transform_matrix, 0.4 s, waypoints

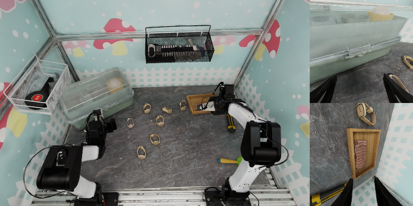R 469 -314 113, 61 7 -79, 79 9 61, 40. L 395 316 101, 94 11 -33, 14 -99 5, 90. Camera -124 22 872, 63 0 -77, -1 -100 -1
right matrix: -0.114 0.787 0.606 0.469 0.993 0.092 0.068 -0.314 -0.002 0.610 -0.792 0.113; gripper: 0.040
left matrix: 0.316 0.136 0.939 0.395 0.096 -0.989 0.111 0.316 0.944 0.054 -0.326 0.101; gripper: 0.090

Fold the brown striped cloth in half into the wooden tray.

done
